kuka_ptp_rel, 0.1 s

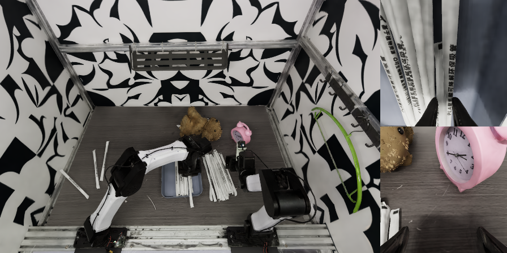R joints 3 89 19 34 4 1, 352 -297 31, 81 -3 -59, -1 -100 3, 84. L joints -53 132 108 -65 0 -58, 259 -54 29, -1 1 -100, 7 -100 -1, 15. Camera -144 -61 894, 63 0 -78, 0 -100 -1

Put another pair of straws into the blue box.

L: PTP_REL {A1 0.01, A2 0.03, A3 0.05, A4 -0.05, A5 0.00, A6 0.01}
L: GRIP(14.0)
